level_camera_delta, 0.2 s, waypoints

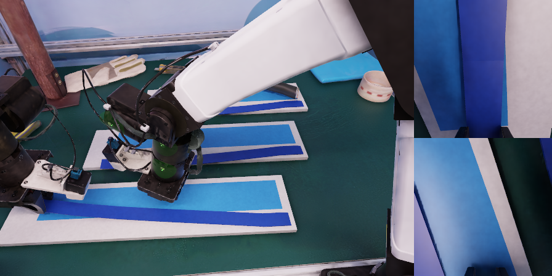R -98 438 288, -23 97 11, 32 -3 95, 19. L -320 422 259, -1 100 0, -7 0 -100, 26. Camera 462, -2 71 70, 100 3 0

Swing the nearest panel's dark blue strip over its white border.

R507510496499500496499 L501494481501497500498
